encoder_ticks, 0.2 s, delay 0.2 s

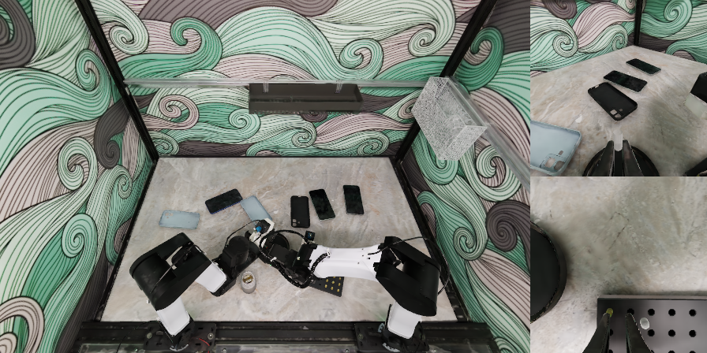R joints 63 103 56 -39 25 80, 207 -63 32, 43 -14 -89, -32 -95 -1, 15. L joints -43 98 18 67 0 0, 287 32 115, 71 -67 -21, -68 -73 -1, 10. Camera -135 62 908, 64 0 -77, 0 -100 0
2761,3221,2690,1603,2337,2960,15,1560,3163,2255,2809,2043,2048,10

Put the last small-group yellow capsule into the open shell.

2760,3227,2691,1612,2328,2963,16,1560,3163,2255,2809,2043,2048,6
